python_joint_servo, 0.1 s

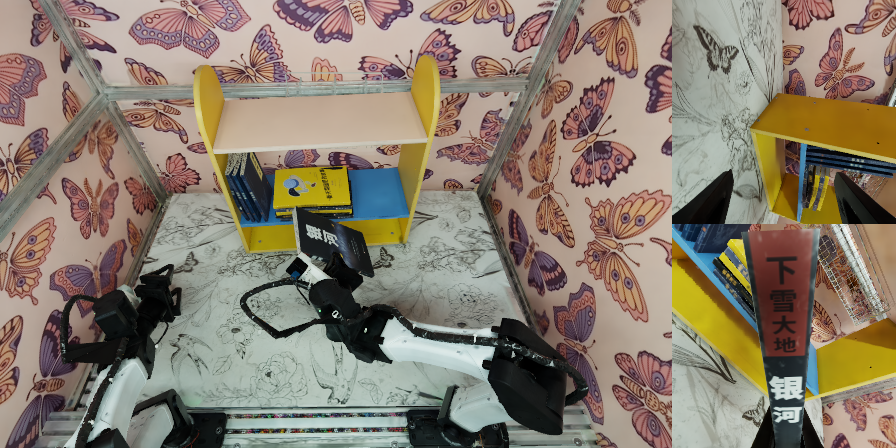R joints 61 81 46 16 56 -38, 301 -47 233, 98 6 -19, 19 -58 79, 13. L joints 24 50 16 13 27 -80, 301 352 155, 95 -9 -31, 31 -2 95, 75. Camera -130 -55 882, 64 0 -77, -1 -100 -1
right.servo_j([1.066, 1.412, 0.804, 0.274, 0.985, -0.666])
right.gripper.move(0.013)
left.servo_j([0.417, 0.876, 0.276, 0.232, 0.474, -1.389])
left.gripper.move(0.075)

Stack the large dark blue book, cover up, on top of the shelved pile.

right.servo_j([1.084, 1.488, 0.866, 0.395, 1.043, -0.915])
right.gripper.move(0.000)
